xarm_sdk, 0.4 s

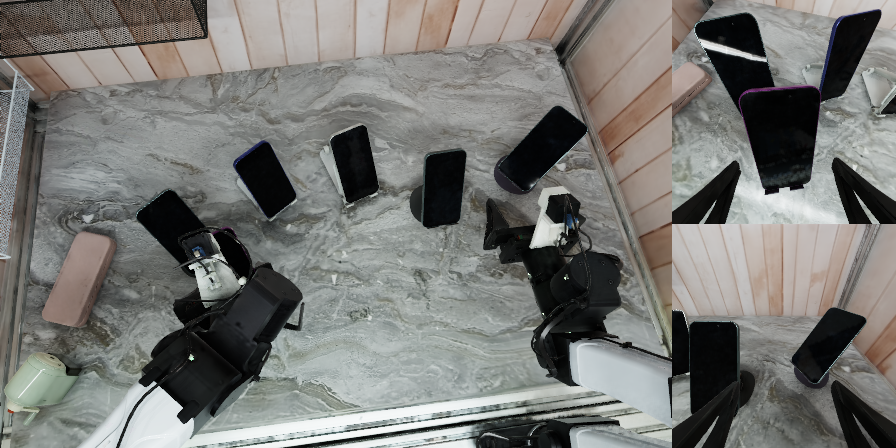R 370 -324 123, 98 -2 -21, -2 -100 1, 93. L 301 145 135, 66 17 -73, 28 -96 2, 93. Camera 151 2 771, 33 -4 -94, -13 -99 -1
right.set_servo_cartesian([369.8, -324.4, 122.8, 177.7, -77.8, 1.1])
right.set_gripper_position(850)
left.set_servo_cartesian([301.4, 145.4, 134.8, 178.4, -43.3, 17.1])
left.set_gripper_position(850)

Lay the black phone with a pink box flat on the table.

left.set_servo_cartesian([319.0, 149.7, 121.3, 181.1, -41.9, 18.0])
